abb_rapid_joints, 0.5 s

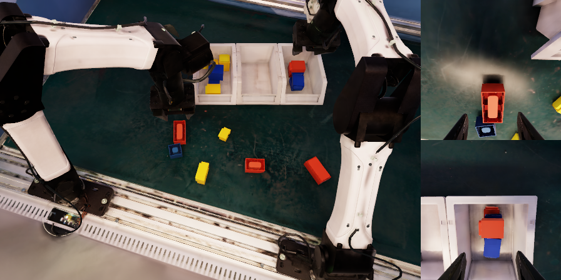R joints 16 137 132 -67 -1 0, 510 -164 121, 26 9 -96, 27 -96 -2, 53. L joints -36 102 70 -56 1 -56, 253 116 67, 0 -1 -100, 34 -94 1, 53. Camera -87 -78 699, 42 13 -90, 28 -96 -1
T_ROB_R: MoveAbsJ [15.5,136.6,131.7,-67.3,-1.1,-0.4], vmax, fine, tool0;
T_ROB_R: g_MoveTo 52.7;
T_ROB_L: MoveAbsJ [-35.8,102.2,69.6,-56.0,0.8,-55.8], vmax, fine, tool0;
T_ROB_L: g_MoveTo 53.3;

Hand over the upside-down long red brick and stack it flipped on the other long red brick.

T_ROB_R: g_MoveTo 51.9;
T_ROB_L: MoveAbsJ [-35.9,106.6,63.8,-46.0,1.4,-55.4], vmax, fine, tool0;
T_ROB_L: g_MoveTo 54.1;
